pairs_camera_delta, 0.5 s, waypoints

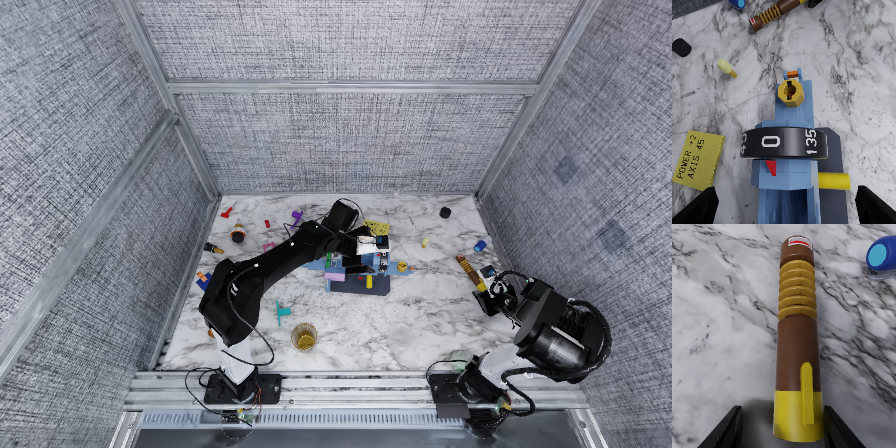R 487 221 925, -11 -13 99, 91 -42 5, 50. L 104 95 832, 70 33 63, -7 91 -40, 89. Camera 878, 0 -63 -78

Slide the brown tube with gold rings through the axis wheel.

R: position x=+7 y=-6 z=+3 rotation rx=+0.8 ry=+2.3 rz=-0.2 grip=-1 | L: position x=+0 y=+0 z=+1 rotation rx=-0.1 ry=+0.1 rz=-0.2 grip=+1
